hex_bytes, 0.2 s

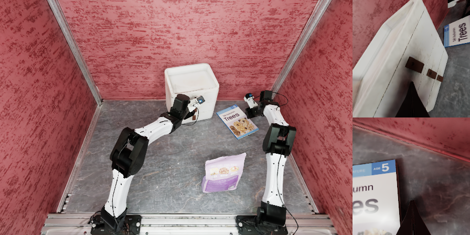R 469 865 753, -15 83 54, 94 -5 33, 0. L 74 687 666, 36 38 85, 54 66 -53, 0. Camera 879, 1 77 64, 100 -1 0

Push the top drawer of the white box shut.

7DE8028357FA8077FCFFF800800800800800800FFF
